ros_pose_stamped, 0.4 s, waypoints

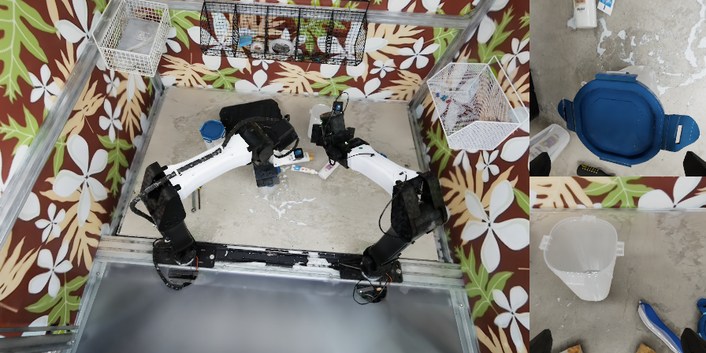R 440 -160 158, 80 -10 -59, -8 -100 6, 93. L 258 60 183, 31 -6 -95, -92 -27 -28, 93. Camera -178 43 944, 47 2 -88, 7 -100 2
right_pose: {position: {x: 0.4397, y: -0.1600, z: 0.1585}, orientation: {x: 0.892, y: -0.021, z: 0.449, w: 0.045}}
right_gripper: {position: 0.0934}
left_pose: {position: {x: 0.2578, y: 0.0603, z: 0.1833}, orientation: {x: -0.785, y: 0.599, z: -0.141, w: 0.072}}
left_gripper: {position: 0.0931}

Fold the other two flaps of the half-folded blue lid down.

right_pose: {position: {x: 0.4395, y: -0.1596, z: 0.1580}, orientation: {x: 0.892, y: -0.019, z: 0.450, w: 0.048}}
right_gripper: {position: 0.0942}
left_pose: {position: {x: 0.2600, y: 0.0585, z: 0.1773}, orientation: {x: -0.785, y: 0.599, z: -0.141, w: 0.071}}
left_gripper: {position: 0.0942}
